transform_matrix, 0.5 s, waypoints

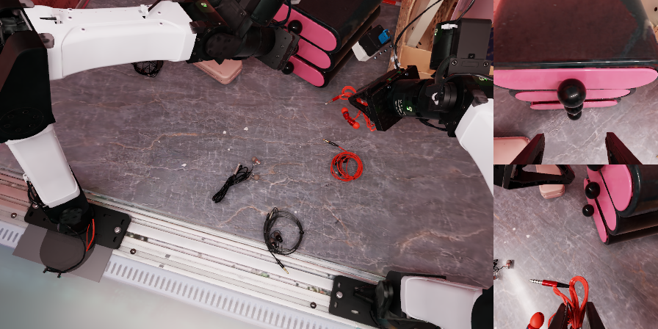R 318 -159 165, 38 56 -73, 81 -58 -2, 13. L 408 6 162, 68 -31 -66, -41 -91 0, 53. Camera -89 -65 704, 39 11 -92, 27 -96 0
right matrix: 0.440 0.812 0.384 0.318 0.585 -0.583 0.564 -0.159 0.682 -0.023 -0.731 0.165; gripper: 0.013
left matrix: 0.601 -0.413 0.684 0.408 -0.274 -0.911 -0.308 0.006 0.750 -0.002 -0.661 0.162; gripper: 0.053

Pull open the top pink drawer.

right matrix: 0.431 0.818 0.381 0.318 0.585 -0.575 0.573 -0.159 0.687 -0.024 -0.726 0.165; gripper: 0.001
left matrix: 0.598 -0.414 0.686 0.453 -0.280 -0.910 -0.305 -0.012 0.751 -0.010 -0.661 0.152; gripper: 0.051
